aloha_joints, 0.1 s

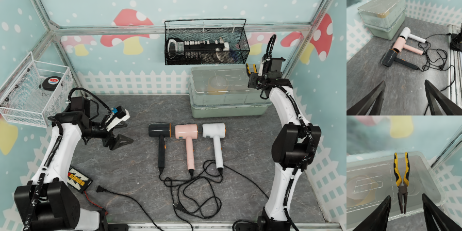R joints -4 123 118 -30 3 2, 607 -366 246, 80 -13 -59, -17 -99 0, 56. L joints 7 82 74 -64 50 66, 309 212 245, 29 -74 -61, -92 -38 1, 76. Camera -121 32 893, 62 0 -78, 0 -100 0
[0.117, 1.434, 1.297, -1.110, 0.871, 1.156, 0.81, -0.073, 2.144, 2.054, -0.532, 0.051, 0.042, 0.61]

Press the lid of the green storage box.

[0.117, 1.434, 1.297, -1.110, 0.871, 1.156, 0.82, -0.059, 2.000, 1.906, -0.495, 0.065, 0.047, 0.62]
